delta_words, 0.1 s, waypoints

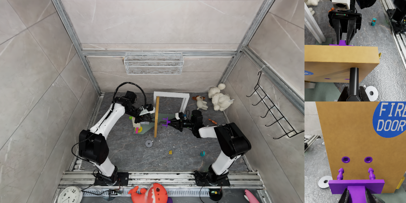R 122 746 435, -99 12 12, 12 -3 99, 22. L -11 665 412, 79 60 -7, -8 0 -100, 12. Camera 901, 0 77 64, 100 0 0

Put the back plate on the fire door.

R left 17 down 2 away 6 tipnear 2 close 22 L right 0 tipaway 0 close 12
